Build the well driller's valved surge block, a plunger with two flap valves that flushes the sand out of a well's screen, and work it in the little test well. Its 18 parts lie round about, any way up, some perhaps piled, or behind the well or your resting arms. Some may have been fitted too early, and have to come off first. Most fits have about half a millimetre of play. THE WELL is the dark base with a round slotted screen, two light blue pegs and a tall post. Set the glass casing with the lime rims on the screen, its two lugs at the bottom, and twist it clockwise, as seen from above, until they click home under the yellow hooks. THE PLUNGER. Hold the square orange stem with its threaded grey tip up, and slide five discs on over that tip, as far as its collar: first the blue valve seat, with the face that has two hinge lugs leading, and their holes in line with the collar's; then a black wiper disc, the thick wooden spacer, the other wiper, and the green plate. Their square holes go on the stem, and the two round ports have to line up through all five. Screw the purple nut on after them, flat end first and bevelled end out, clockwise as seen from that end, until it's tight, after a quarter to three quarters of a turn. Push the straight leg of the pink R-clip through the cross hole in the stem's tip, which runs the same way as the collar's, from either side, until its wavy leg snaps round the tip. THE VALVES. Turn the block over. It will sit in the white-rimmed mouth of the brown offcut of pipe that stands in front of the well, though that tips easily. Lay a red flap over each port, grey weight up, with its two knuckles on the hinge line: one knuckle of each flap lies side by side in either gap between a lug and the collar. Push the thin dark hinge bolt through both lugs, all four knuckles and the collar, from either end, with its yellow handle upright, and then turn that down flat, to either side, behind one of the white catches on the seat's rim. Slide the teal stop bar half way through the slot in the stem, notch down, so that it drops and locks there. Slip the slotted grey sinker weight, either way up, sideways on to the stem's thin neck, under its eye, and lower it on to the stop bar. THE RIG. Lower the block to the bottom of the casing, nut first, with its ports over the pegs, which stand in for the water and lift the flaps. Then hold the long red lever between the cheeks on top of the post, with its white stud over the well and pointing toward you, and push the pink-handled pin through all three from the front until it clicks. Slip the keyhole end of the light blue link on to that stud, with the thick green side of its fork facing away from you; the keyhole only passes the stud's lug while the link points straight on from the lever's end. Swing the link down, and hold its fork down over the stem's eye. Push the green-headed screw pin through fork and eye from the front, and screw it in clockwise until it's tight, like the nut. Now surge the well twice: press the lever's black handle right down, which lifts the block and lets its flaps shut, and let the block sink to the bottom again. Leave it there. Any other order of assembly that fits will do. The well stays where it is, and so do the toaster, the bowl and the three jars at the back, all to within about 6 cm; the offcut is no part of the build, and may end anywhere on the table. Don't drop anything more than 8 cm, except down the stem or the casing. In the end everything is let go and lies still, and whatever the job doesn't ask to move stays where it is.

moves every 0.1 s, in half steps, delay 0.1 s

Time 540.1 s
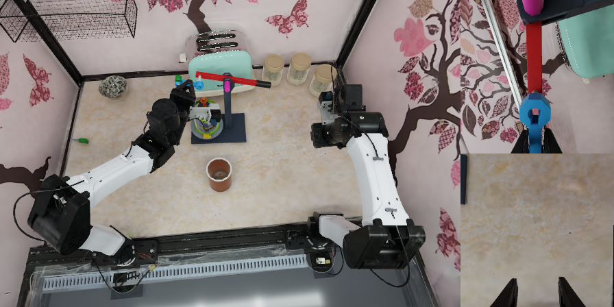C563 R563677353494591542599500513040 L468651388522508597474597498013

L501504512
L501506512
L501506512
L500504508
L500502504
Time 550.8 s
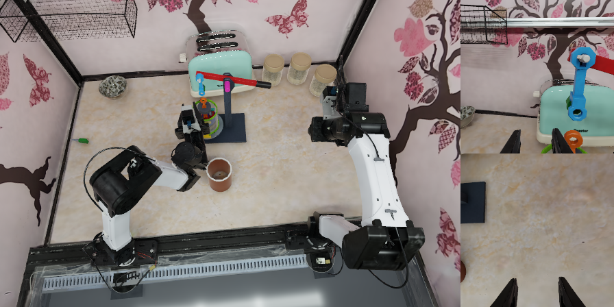C563 R560674358484586549599515506040 L461672382480477595598496519027

R471502522510510533500 L412546501483468487500
R471498524512512533500 L406552503481466487500
R468496528512514535500 L404556500479464489500
R475496523508510527500 L430544500482472491500
R475494525510510527500 L430546498482472491500
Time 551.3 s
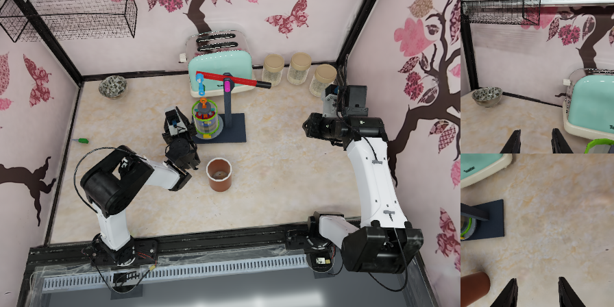C563 R556674362474579556595531499040 L446679382463488592593493537027

R475494525512510529500 L424550498480472491500
R470494526512510533500 L408558495478468491500
R470490530514512535500 L400562494477464489500
R468488532516512535500 L402564490477464489500
R470488532516514537500 L403564488477464489500
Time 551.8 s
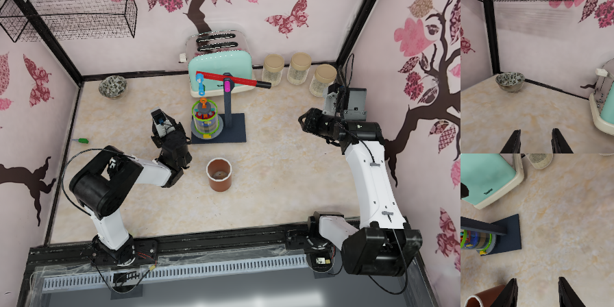C563 R553672366467570564588547494040 L433687382449500586586492551027

R475490523512508527500 L429548488482472493500
R473486524512508527500 L427542486484470491500
R470484526514508529500 L423538486487468489500
R468488526514510533500 L409536487489462487500
R468486526516512535500 L400534490489460485500
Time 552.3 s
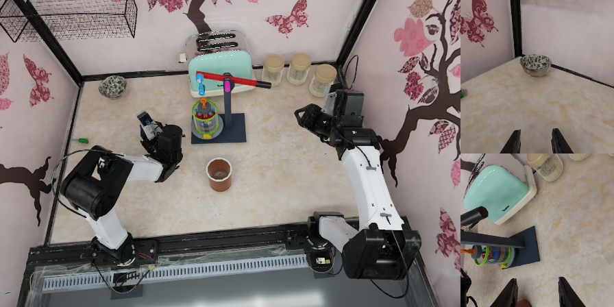C563 R549670370462559571578562490040 L419696380437514576577494564027

R466482528518512537500 L402536490489460483500
R468478528518512537500 L410536491489464485500
R472476526516510533500 L412540491487464483500
R477478525514510527500 L412546489485466483500
R481480519515508523500 L414550489485466485500
